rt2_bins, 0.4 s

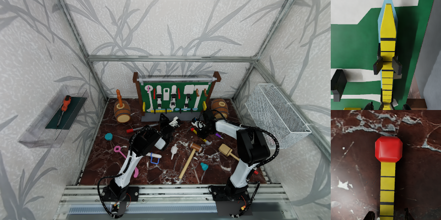R 364 -196 23, 24 19 -95, 66 -75 2, 30. L 471 79 100, 97 26 1, 1 -1 -100, 27. Camera -116 67 883, 64 -1 -77, -1 -100 1

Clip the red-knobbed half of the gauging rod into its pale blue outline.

0 128 128 128 128 128 128 189 128 128 128 128 128 128 182
